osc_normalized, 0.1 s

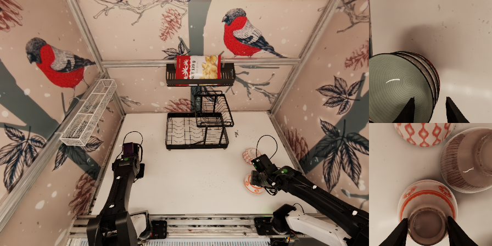R 190 -258 63, 35 -10 -93, -27 -96 1, 46. L 238 376 98, 29 25 -92, 4 -97 -25, 37. Camera -107 112 855, 66 -1 -75, -3 -100 -2

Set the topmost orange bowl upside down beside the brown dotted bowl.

[0.000, 0.000, 0.000, 0.000, 0.000, 0.000, 1.00, 0.000, 0.000, 0.000, 0.004, 0.000, -0.002, 0.17]
